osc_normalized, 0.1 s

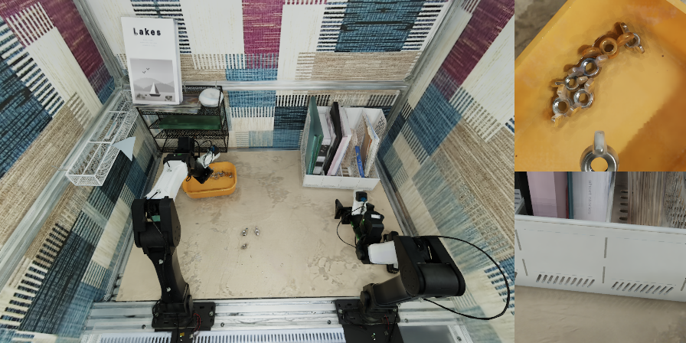R 368 -316 98, 97 -2 -26, -1 -100 4, 89. L 500 265 134, 48 -25 -84, -66 -73 -15, 3. Camera -104 64 904, 62 -1 -79, -2 -100 0

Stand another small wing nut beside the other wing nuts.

[0.000, 0.000, 0.000, 0.000, 0.000, 0.000, -1.00, -0.040, -0.033, 0.018, -0.010, -0.015, -0.008, 1.00]
